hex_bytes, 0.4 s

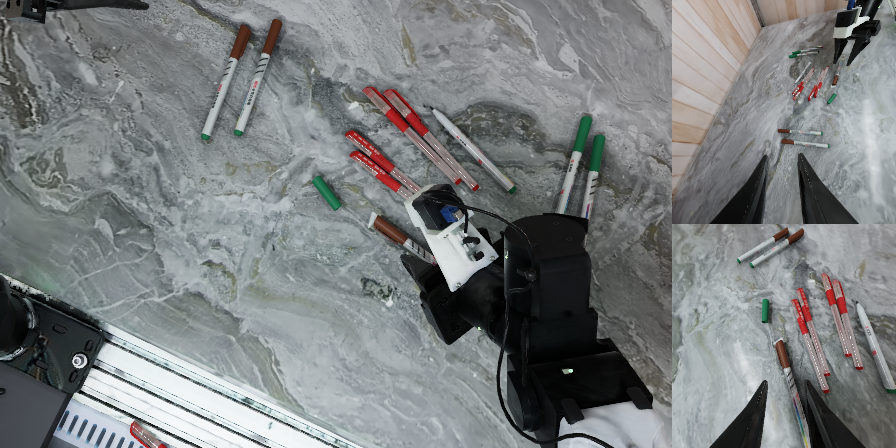R 92 693 71, -46 74 49, 80 11 59, 37. L -170 536 283, 80 60 2, -17 27 -95, 29. Camera 746, 0 99 14, 100 0 0

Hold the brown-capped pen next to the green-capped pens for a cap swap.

5FA88470393D7A664B8B9800800800800800800ADF
